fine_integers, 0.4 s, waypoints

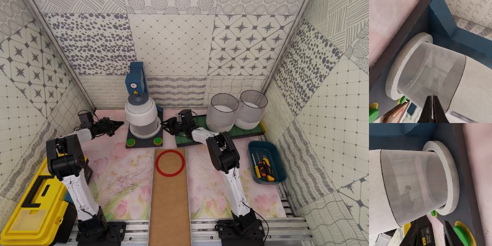R 518 58 94, 38 85 -36, -19 -31 -93, 35. L 528 308 111, 60 -73 -34, 48 -1 88, 4. Camera -110 -44 889, 63 -2 -77, -2 -100 1
51832,5835,9442,-18993,4486,-2419,3509,52798,30773,11089,16573,9704,2163,389

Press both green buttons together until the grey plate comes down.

44852,6966,6442,-24789,3555,-3335,0,44243,27933,7089,21411,12694,4076,0
